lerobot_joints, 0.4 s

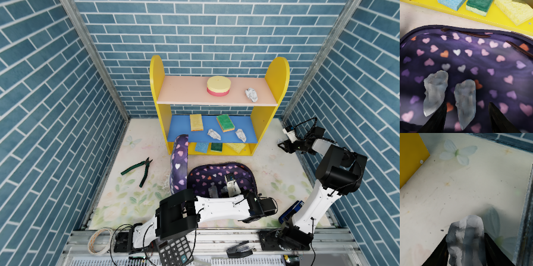R joints -29 123 85 -23 -35 -46, 479 -456 48, 62 32 -72, 45 -89 -1, 46. L joints -80 126 100 -65 -42 -97, 183 -86 78, 66 13 -74, 26 -96 6, 59. Camera -57 61 798, 64 -1 -77, -1 -100 1
{"right_j1.pos": -28.8, "right_j2.pos": 123.0, "right_j3.pos": 84.5, "right_j4.pos": -23.3, "right_j5.pos": -35.2, "right_j6.pos": -46.4, "right_grip.pos": 49, "left_j1.pos": -79.7, "left_j2.pos": 126.0, "left_j3.pos": 99.7, "left_j4.pos": -64.7, "left_j5.pos": -42.2, "left_j6.pos": -97.0, "left_grip.pos": 63}

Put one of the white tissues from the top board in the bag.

{"right_j1.pos": -28.7, "right_j2.pos": 123.3, "right_j3.pos": 84.5, "right_j4.pos": -23.3, "right_j5.pos": -35.5, "right_j6.pos": -46.4, "right_grip.pos": 44, "left_j1.pos": -80.6, "left_j2.pos": 125.4, "left_j3.pos": 101.9, "left_j4.pos": -73.1, "left_j5.pos": -43.2, "left_j6.pos": -98.3, "left_grip.pos": 63}
